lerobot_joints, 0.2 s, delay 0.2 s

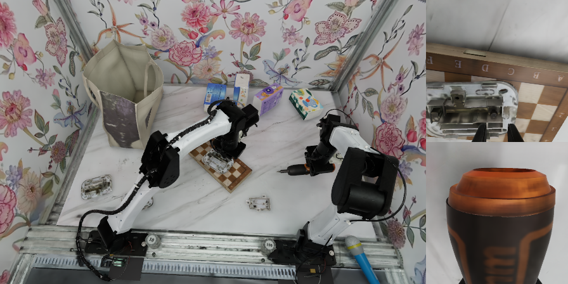R joints -13 97 63 -54 1 68, 286 -370 46, 2 -2 -100, -99 -16 -1, 39. L joints -49 139 133 -83 1 -16, 306 -52 77, -1 0 -100, -55 -84 0, 20. Camera -150 -14 859, 55 2 -83, 4 -100 0
{"right_j1.pos": -13.0, "right_j2.pos": 97.4, "right_j3.pos": 62.9, "right_j4.pos": -54.1, "right_j5.pos": 0.9, "right_j6.pos": 68.3, "right_grip.pos": 41, "left_j1.pos": -48.8, "left_j2.pos": 139.2, "left_j3.pos": 133.0, "left_j4.pos": -83.5, "left_j5.pos": 1.1, "left_j6.pos": -15.8, "left_grip.pos": 21}

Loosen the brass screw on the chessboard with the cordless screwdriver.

{"right_j1.pos": -13.2, "right_j2.pos": 98.8, "right_j3.pos": 64.1, "right_j4.pos": -57.4, "right_j5.pos": 1.1, "right_j6.pos": 68.3, "right_grip.pos": 0, "left_j1.pos": -48.6, "left_j2.pos": 139.5, "left_j3.pos": 133.3, "left_j4.pos": -83.9, "left_j5.pos": 0.8, "left_j6.pos": -16.1, "left_grip.pos": 20}
